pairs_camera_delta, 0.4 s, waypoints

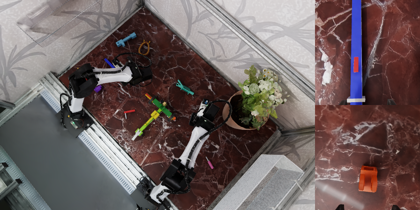R 218 79 1106, 7 -4 100, 96 27 -6, 45. L -196 -181 1185, -43 -31 85, 73 -67 12, 38. Camera 1166, 0 -21 -98

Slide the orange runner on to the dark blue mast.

R: rotation rx=-0.1 ry=+0.0 rz=-0.1 grip=+1 | L: position x=-19 y=-5 z=-7 rotation rx=+2.4 ry=-4.6 rz=-0.1 grip=-1
